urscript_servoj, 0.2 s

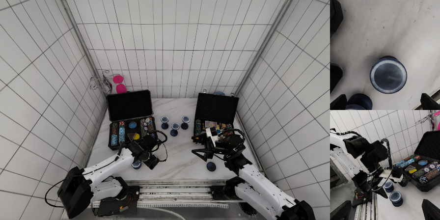R joints 19 46 20 27 -62 20, 175 -87 261, 16 99 -1, 93 -16 -35, 92. L joints -43 67 41 -48 -1 0, 172 149 87, 23 -18 -96, -68 -73 -2, 91. Camera -122 66 892, 64 -1 -77, -1 -100 0
servoj([0.3395, 0.8113, 0.3524, 0.4665, -1.0749, 0.3535]) # right
rq_move(3) # right
servoj([-0.7503, 1.1615, 0.7229, -0.8450, -0.0226, -0.0061]) # left
rq_move(3) # left

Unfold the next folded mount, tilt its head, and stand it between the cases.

servoj([0.3395, 0.8113, 0.3524, 0.4676, -1.0749, 0.3535]) # right
rq_move(1) # right
servoj([-0.7592, 1.1282, 0.6933, -0.8418, -0.0081, -0.0184]) # left
